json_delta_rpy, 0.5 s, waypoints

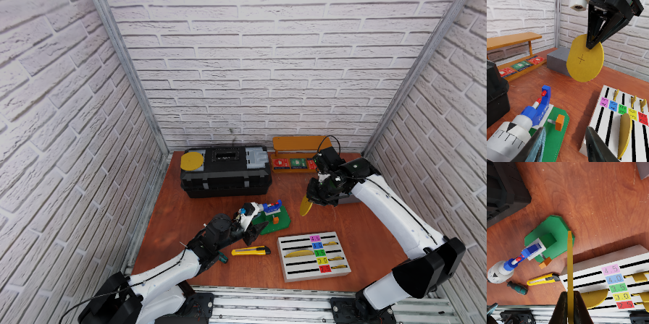R 304 -144 234, 21 19 -96, -29 -92 -25, 4. L 240 40 198, 54 -81 -22, -81 -57 9, 39. Camera -91 82 894, 65 3 -76, 3 -100 -2

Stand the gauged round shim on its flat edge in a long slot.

{"right": {"position": {"x": -34.3, "y": 5.5, "z": -17.1}, "rotation": {"roll": 15.6, "pitch": 12.7, "yaw": -5.5}, "grip": 0.00}, "left": {"position": {"x": -13.7, "y": -44.9, "z": -8.8}, "rotation": {"roll": 13.1, "pitch": -12.1, "yaw": 6.4}, "grip": 0.45}}
